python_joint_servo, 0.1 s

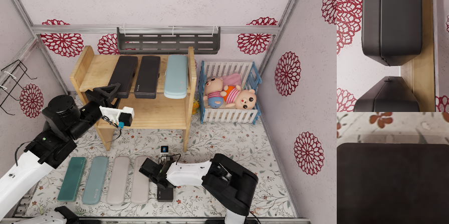R joints 61 102 52 -25 27 57, 232 -48 25, 52 -2 -85, -1 -100 2, 91. L joints -31 64 68 -5 2 89, 323 98 445, 84 -55 -1, 0 1 -100, 26. Camera -127 -64 883, 64 0 -77, 0 -100 0
right.servo_j([1.058, 1.774, 0.903, -0.438, 0.464, 0.988])
right.gripper.move(0.091)
left.servo_j([-0.545, 1.123, 1.191, -0.092, 0.032, 1.562])
left.gripper.move(0.026)

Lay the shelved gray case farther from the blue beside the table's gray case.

right.servo_j([1.070, 1.702, 1.022, -0.622, 0.466, 1.003])
left.gripper.move(0.000)
